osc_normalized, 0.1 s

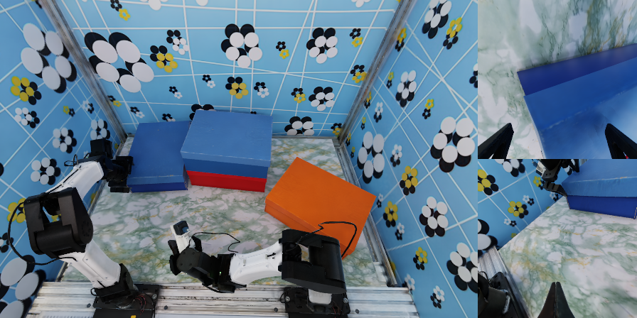R 128 158 142, 54 76 -35, 68 -64 -36, 0. L 410 395 114, 48 -1 -88, 88 0 48, 94. Camera -120 -68 873, 64 2 -77, 2 -100 -1

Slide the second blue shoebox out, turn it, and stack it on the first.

[0.000, 0.000, 0.000, 0.000, 0.000, 0.000, 1.00, -0.021, -0.007, -0.025, -0.008, 0.026, 0.000, -1.00]
